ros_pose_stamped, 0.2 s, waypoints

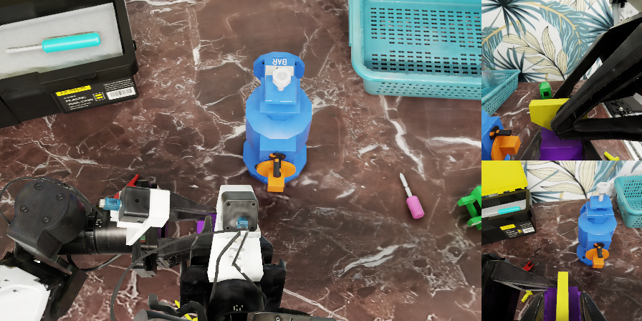R 202 23 237, 89 10 -45, 4 -99 -13, 34. L 211 36 205, -1 -100 2, -100 1 -5, 32. Camera 7 -2 857, 41 1 -91, 0 -100 -1
right_pose: {position: {x: 0.2021, y: 0.0228, z: 0.2374}, orientation: {x: -0.851, y: 0.016, z: -0.521, w: 0.067}}
right_gripper: {position: 0.0345}
left_pose: {position: {x: 0.2111, y: 0.0357, z: 0.2053}, orientation: {x: 0.479, y: -0.509, z: 0.516, w: 0.495}}
left_gripper: {position: 0.0322}

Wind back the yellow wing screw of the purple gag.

right_pose: {position: {x: 0.2022, y: 0.0236, z: 0.2393}, orientation: {x: -0.851, y: 0.020, z: -0.519, w: 0.071}}
right_gripper: {position: 0.0336}
left_pose: {position: {x: 0.2109, y: 0.0358, z: 0.2062}, orientation: {x: 0.478, y: -0.510, z: 0.517, w: 0.494}}
left_gripper: {position: 0.0000}
